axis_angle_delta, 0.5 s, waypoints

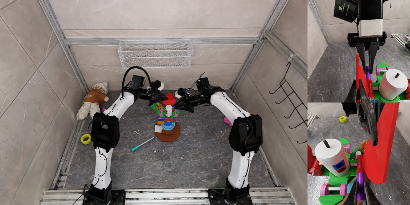R 424 -71 204, 7 85 -53, 100 -8 0, 11. L 451 -5 248, -4 -97 -23, -100 6 -7, 2. Camera -122 67 897, 64 -1 -77, -1 -100 0

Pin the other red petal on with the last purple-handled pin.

right position: 0.0 0.0 -0.1; rotation: -0.11 0.81 0.57 0.1; gripper: 2.1
left position: 0.9 0.0 -0.5; rotation: -0.10 0.98 -0.14 9.8; gripper: 1.3
